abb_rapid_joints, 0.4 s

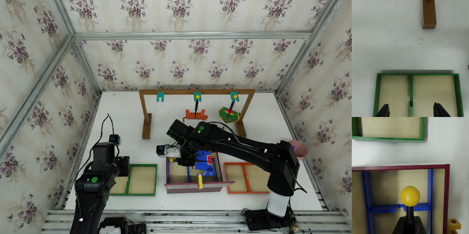R joints 54 109 95 -60 -5 -30, 237 45 144, 10 28 -96, 99 -11 7, 12. L joints -5 49 46 -49 1 0, 239 282 179, 63 -6 -78, -10 -99 0, 46. Camera -109 95 891, 61 -6 -79, -10 -99 0
T_ROB_R: MoveAbsJ [53.9,108.7,94.9,-60.4,-5.4,-30.0], vmax, fine, tool0;
T_ROB_R: g_MoveTo 11.7;
T_ROB_L: MoveAbsJ [-4.6,48.8,45.9,-49.1,0.7,0.4], vmax, fine, tool0;
T_ROB_L: g_MoveTo 46.1;

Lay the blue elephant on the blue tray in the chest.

T_ROB_R: MoveAbsJ [54.1,112.3,93.9,-62.8,-7.2,-31.3], vmax, fine, tool0;
T_ROB_R: g_MoveTo 0.0;
T_ROB_L: g_MoveTo 46.2;
